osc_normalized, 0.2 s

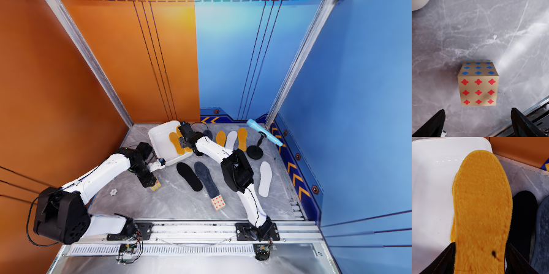R 473 67 134, 63 32 -71, 44 -90 -1, 55. L 227 250 97, -1 0 -100, -76 -65 0, 79. Camera -61 -64 788, 65 0 -76, 0 -100 -1

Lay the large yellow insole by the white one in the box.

[0.048, 0.095, -0.027, 0.000, 0.000, 0.020, 0.03, 0.000, 0.000, 0.000, 0.000, 0.000, 0.000, -0.74]
